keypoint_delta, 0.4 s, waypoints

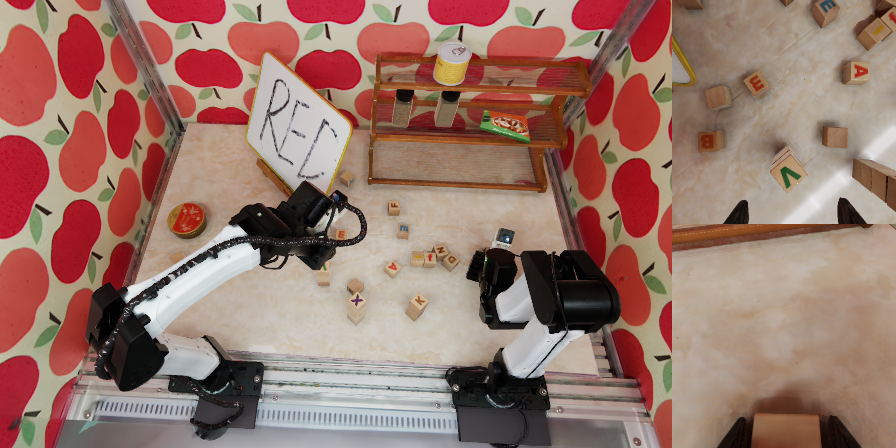R 380 940 455, 27 53 80, 95 -1 -31, 48. L -40 766 396, 31 89 34, 74 0 -67, 48. Camera 955, -1 86 51, 100 1 0

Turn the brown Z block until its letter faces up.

R502475499488540472497537470 L500500500496500503503500497
